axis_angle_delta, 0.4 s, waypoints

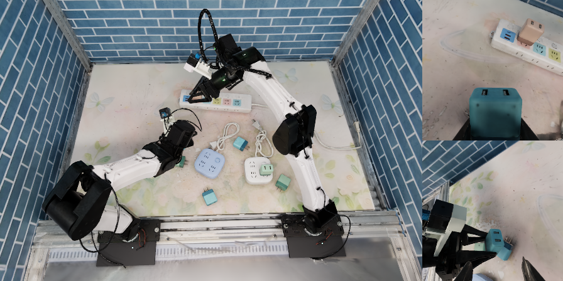R 399 84 207, -16 82 -56, 87 -15 -47, 47. L 327 140 98, 79 -3 -61, 16 -95 26, 40. Camera -131 50 901, 46 -3 -89, -3 -100 1

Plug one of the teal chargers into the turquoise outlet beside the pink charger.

right position: -1.7 -0.1 -2.7; rotation: -0.39 0.92 0.03 9.9; gripper: 4.7
left position: 0.9 -1.9 3.6; rotation: -0.09 -0.94 -0.32 12.3; gripper: 0.0
